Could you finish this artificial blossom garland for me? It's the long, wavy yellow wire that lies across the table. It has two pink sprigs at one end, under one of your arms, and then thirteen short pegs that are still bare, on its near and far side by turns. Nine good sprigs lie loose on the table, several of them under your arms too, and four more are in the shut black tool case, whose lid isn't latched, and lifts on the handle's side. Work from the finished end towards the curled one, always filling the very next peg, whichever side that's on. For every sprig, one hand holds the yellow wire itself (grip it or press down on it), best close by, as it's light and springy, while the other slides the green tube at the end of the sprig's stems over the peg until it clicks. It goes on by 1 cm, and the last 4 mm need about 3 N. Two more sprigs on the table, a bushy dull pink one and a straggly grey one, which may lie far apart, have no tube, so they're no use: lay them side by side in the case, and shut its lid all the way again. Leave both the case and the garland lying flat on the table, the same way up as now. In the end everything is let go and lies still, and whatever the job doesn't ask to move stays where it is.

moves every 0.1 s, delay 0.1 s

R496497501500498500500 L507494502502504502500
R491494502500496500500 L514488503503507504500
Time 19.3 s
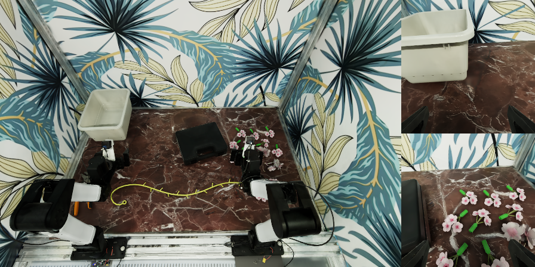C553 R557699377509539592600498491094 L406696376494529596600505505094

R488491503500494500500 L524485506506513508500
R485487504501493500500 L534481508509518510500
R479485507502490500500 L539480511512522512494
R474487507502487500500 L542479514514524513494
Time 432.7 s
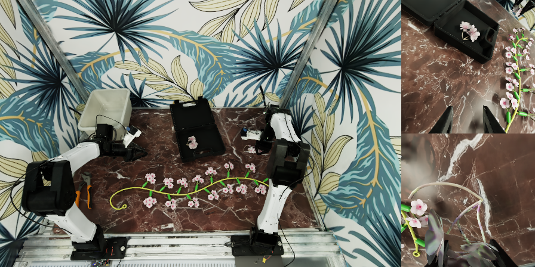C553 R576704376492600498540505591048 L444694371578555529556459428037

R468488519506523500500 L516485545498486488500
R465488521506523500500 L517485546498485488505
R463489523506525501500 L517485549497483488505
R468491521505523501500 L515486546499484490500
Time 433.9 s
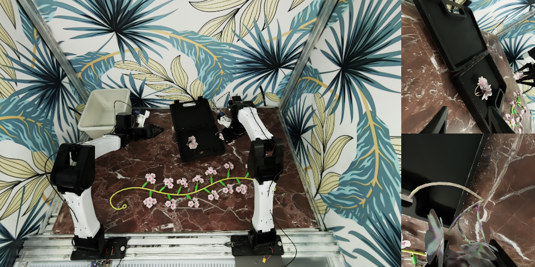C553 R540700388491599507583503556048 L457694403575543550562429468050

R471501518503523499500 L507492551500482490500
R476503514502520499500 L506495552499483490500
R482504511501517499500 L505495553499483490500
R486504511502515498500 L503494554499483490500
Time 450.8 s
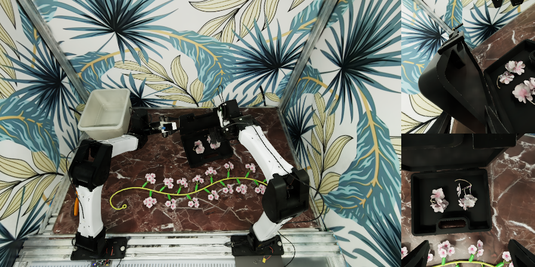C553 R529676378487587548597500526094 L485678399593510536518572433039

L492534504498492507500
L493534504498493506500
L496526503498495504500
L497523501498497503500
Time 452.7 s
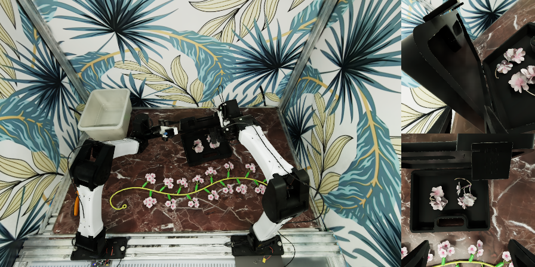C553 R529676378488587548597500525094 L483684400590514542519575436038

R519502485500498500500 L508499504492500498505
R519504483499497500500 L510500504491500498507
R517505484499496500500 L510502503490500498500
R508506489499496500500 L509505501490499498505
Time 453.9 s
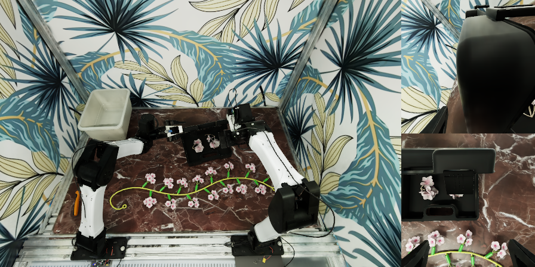C553 R538676373487587547596499527094 L490686397591516539521563425048

L499506496504496503500
L499505496507496503500
L499504495508497503500
L499499498508497503500
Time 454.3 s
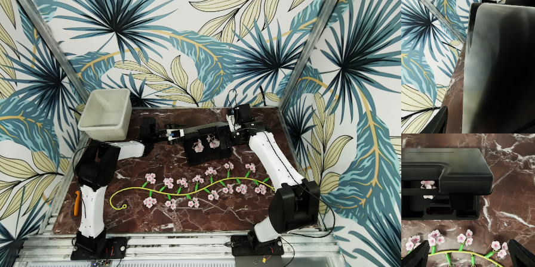C553 R538676373487587547596499527094 L490690395590518540520565427048

L498496500506497502500
L498494501505497501500
L498494501504497500500
L498494501503498500500
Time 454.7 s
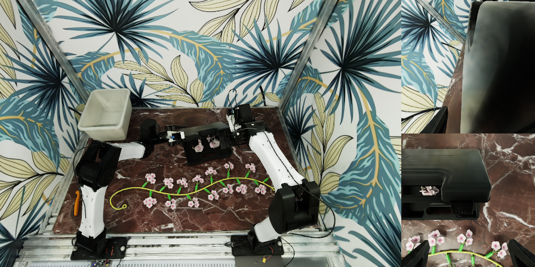C553 R538676373487587548596499527094 L491690395590518541519568429048

L498494501503498500500
L498494501
L498494500
L499493500
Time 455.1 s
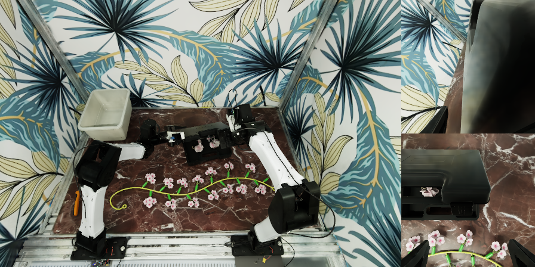C553 R538676373487587548596499527094 L490691395589518542520568430048

L499492500
L500492500
L500493500
L500494500
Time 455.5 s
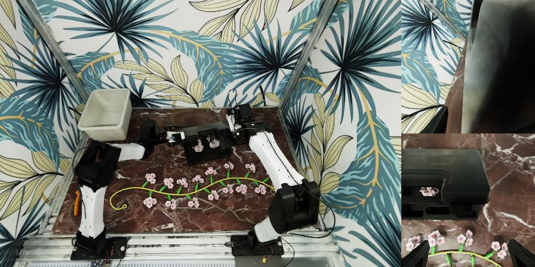C553 R538676373487587548596499527094 L490690396588518544520569431048

L500496499
L501497499
hold
hold
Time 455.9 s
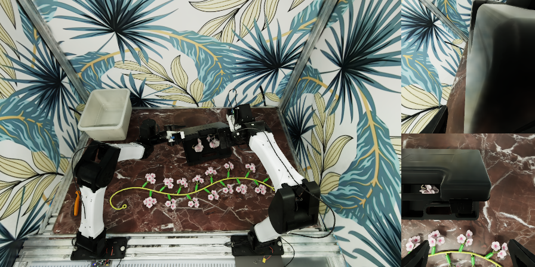C553 R538676373487587548596499527094 L490689396588517544521570431048

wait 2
R497500508497501500500
R494500516493501499500
R490501527489501498500
R489506529486501497500
R490511519485501496500
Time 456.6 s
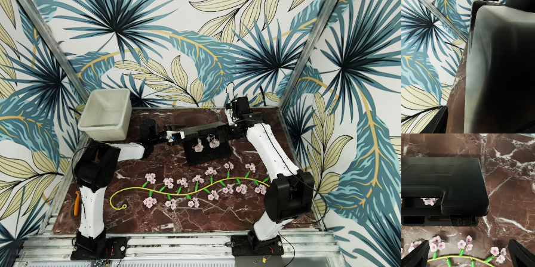C553 R536674380487588545596500527094 L490689396588517543520570431048

R494514510487501497500
R496514505490501497500
R498513505492501498500
R498512505494501498500
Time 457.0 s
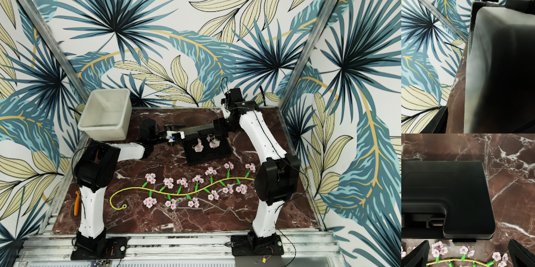C553 R533676386489592537596501527094 L490689396589517543520570431048

R497511505495500498500
R497511505496500498500
R497510506497500499500
R497511507497500499500
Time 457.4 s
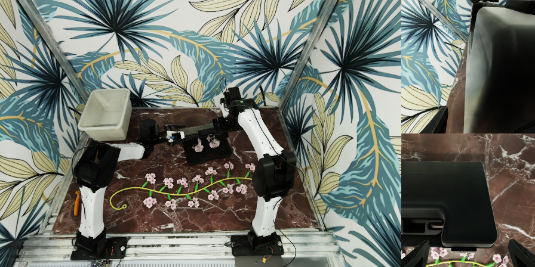C553 R533678388489593536596501527094 L490689396589517543520569431048

R497511508497500499500
R497510508497500498500
R498508505497500498500
R498507502497500498500
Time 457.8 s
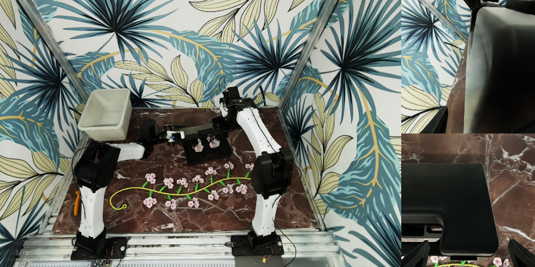C553 R532679390489593536596501527094 L490689396589517543520569431048

R498507500497500499500
R498507500497500499500
R498507500497500499500
R499507500
R499505499
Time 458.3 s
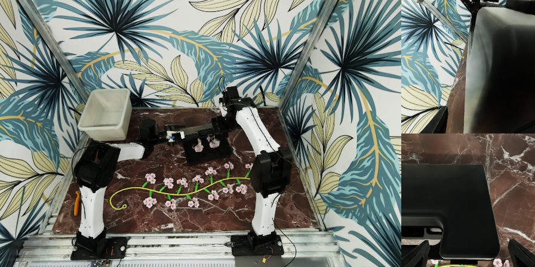C553 R532680390490593534596501527094 L490689396589517543520569431048

R500502499
hold
hold
hold
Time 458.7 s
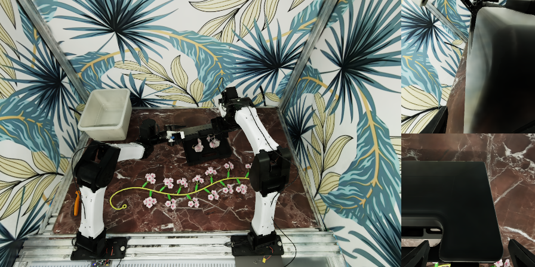C553 R532680390490594533596501527094 L490689396589517543520569431048

hold
hold
R500500500500500500473
R500500500500500500473
R500500500500500500485
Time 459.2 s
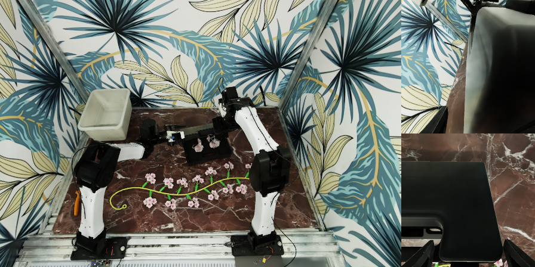C553 R532680390490594533596501527077 L490689396589517543520569431048

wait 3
R500500500500500500506
hold
L488499496500500501508
L477497491500500501508
L468497481499500501509
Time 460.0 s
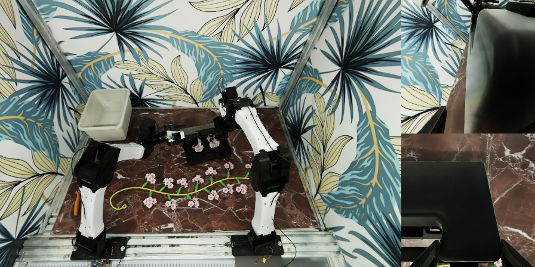C553 R532680390490594533596500526071 L489687395589516543521570431056

L459500475499500501505
L463502467
L472504460
R501503498503500500500 L479506455
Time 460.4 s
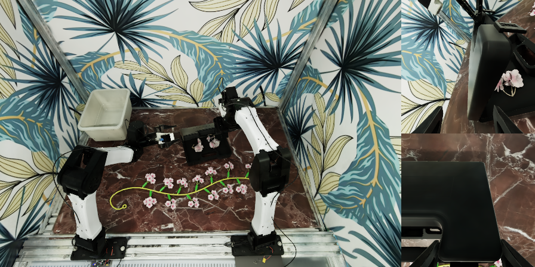C553 R532680390491594533596500526071 L477684387588516545523569432060

R500507495505499501500 L481506455
R500513491510499502500 L487507468
R500515489513499503500 L491510483
R498518489517498504500 L494513494
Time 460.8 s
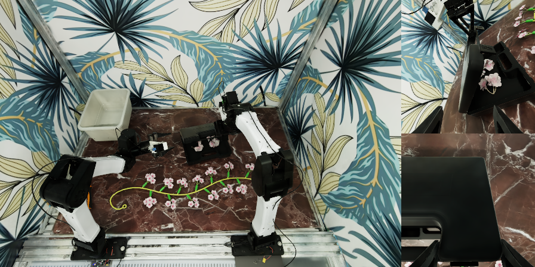C553 R533684388490592537596500526071 L475681377589515543522570432060

R497518491520497505500 L495517495497500502500
R496520494522497505500 L495517495497500502500
R494521497523496506500 L495518495497500502500
R492520500524495506500 L496516495497500502500
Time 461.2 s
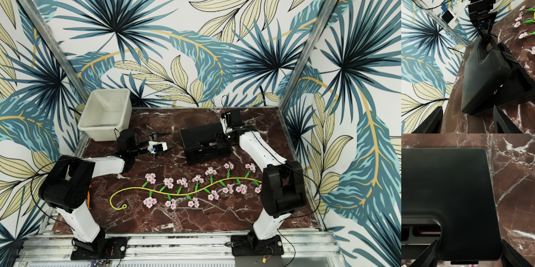C553 R534694382487585550597500526071 L474681376589514544522571433060

R491518503525495506500 L498512497
R491506506520495505500 L500508498
R490502508520495505500 L500506499
R490499509519495505500 L500506500
